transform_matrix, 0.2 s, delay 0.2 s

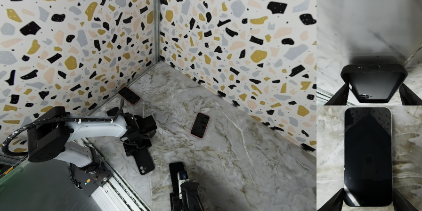R 189 -74 36, 25 31 -92, 76 -65 -1, 71. L 193 193 29, -9 -19 -98, 92 -39 -1, 74. Camera 120 2 769, 38 35 -86, 67 -74 0
right matrix: 0.601 0.760 0.247 0.189 0.695 -0.649 0.308 -0.074 0.394 -0.013 -0.919 0.036; gripper: 0.071
left matrix: 0.379 0.921 -0.091 0.193 0.900 -0.390 -0.193 0.193 -0.214 -0.009 -0.977 0.029; gripper: 0.074

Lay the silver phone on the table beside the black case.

right matrix: 0.694 0.633 0.343 0.232 0.555 -0.773 0.305 -0.121 0.459 -0.021 -0.888 0.044; gripper: 0.060
left matrix: 0.505 0.852 -0.141 0.241 0.821 -0.524 -0.225 0.129 -0.266 -0.002 -0.964 0.037; gripper: 0.060
